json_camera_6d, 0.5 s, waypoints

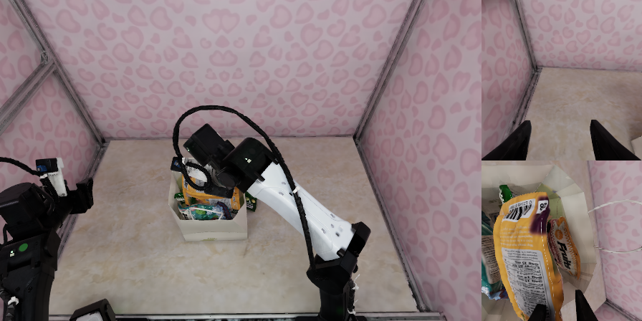R -58 38 699, -20 8 98, 20 -97 12, 25. L -432 60 712, -8 -49 87, 100 -8 5, 64. Camera 880, -1 -64 -77
{"right": {"position": [-0.058, 0.038, 0.699], "rotation": [-0.960, -0.219, -0.176, 0.199, -0.972, 0.124], "gripper": 0.025}, "left": {"position": [-0.432, 0.060, 0.712], "rotation": [-0.045, -0.870, -0.490, 0.995, -0.080, 0.052], "gripper": 0.064}}

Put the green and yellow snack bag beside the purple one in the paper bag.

{"right": {"position": [-0.041, 0.024, 0.674], "rotation": [-0.903, -0.342, -0.262, 0.277, -0.927, 0.254], "gripper": 0.038}, "left": {"position": [-0.432, 0.060, 0.712], "rotation": [-0.044, -0.870, -0.491, 0.996, -0.079, 0.051], "gripper": 0.064}}
